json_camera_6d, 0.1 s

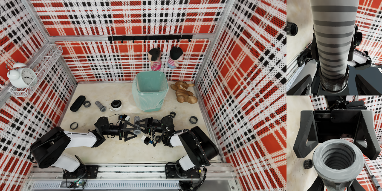R -34 178 786, -98 -12 13, 1 -76 -66, 36. L -48 211 745, 100 6 -3, 3 -76 -65, 72. Camera 890, -2 -63 -78
{"right": {"position": [-0.034, 0.178, 0.786], "rotation": [-0.174, 0.644, -0.745, 0.009, -0.755, -0.655], "gripper": 0.036}, "left": {"position": [-0.048, 0.211, 0.745], "rotation": [0.061, -0.645, 0.762, 0.031, -0.761, -0.648], "gripper": 0.072}}

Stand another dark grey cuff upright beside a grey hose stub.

{"right": {"position": [-0.035, 0.178, 0.785], "rotation": [-0.173, 0.644, -0.745, 0.009, -0.755, -0.655], "gripper": 0.000}, "left": {"position": [-0.036, 0.204, 0.750], "rotation": [0.014, -0.646, 0.763, 0.030, -0.763, -0.646], "gripper": 0.068}}
